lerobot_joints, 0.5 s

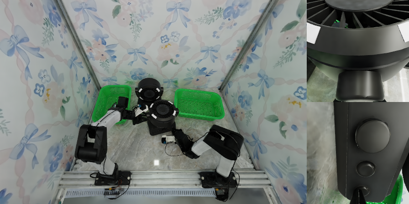R joints 50 106 24 51 32 -79, 307 -75 37, 87 22 -45, 41 22 89, 0. L joints -8 93 59 -26 55 56, 334 120 158, 17 -85 -50, -98 -19 0, 35. Camera -114 76 882, 63 0 -78, 0 -100 0
{"right_j1.pos": 50.3, "right_j2.pos": 106.4, "right_j3.pos": 24.5, "right_j4.pos": 51.1, "right_j5.pos": 32.0, "right_j6.pos": -79.4, "right_grip.pos": 0, "left_j1.pos": -7.9, "left_j2.pos": 92.9, "left_j3.pos": 58.8, "left_j4.pos": -26.4, "left_j5.pos": 54.7, "left_j6.pos": 55.9, "left_grip.pos": 38}

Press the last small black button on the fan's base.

{"right_j1.pos": 51.7, "right_j2.pos": 101.3, "right_j3.pos": 22.2, "right_j4.pos": 47.4, "right_j5.pos": 32.1, "right_j6.pos": -81.1, "right_grip.pos": 0, "left_j1.pos": -8.0, "left_j2.pos": 93.2, "left_j3.pos": 59.0, "left_j4.pos": -27.5, "left_j5.pos": 54.1, "left_j6.pos": 57.0, "left_grip.pos": 0}
